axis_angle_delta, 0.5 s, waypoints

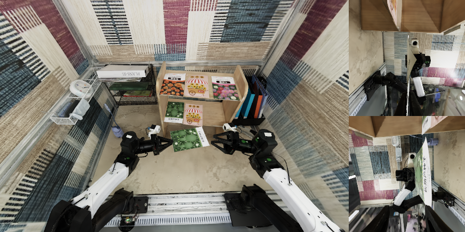R 219 -132 292, 28 96 -3, -8 -1 -100, 49. L 230 76 261, 17 -99 -2, 4 -2 100, 2. Camera -41 58 799, 63 -1 -78, -3 -100 -1

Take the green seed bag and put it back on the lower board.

right position: -1.0 2.2 -1.1; rotation: 0.06 -0.30 0.95 13.0; gripper: 4.8
left position: -2.3 1.4 1.7; rotation: -0.09 -0.23 -0.97 10.4; gripper: 0.0
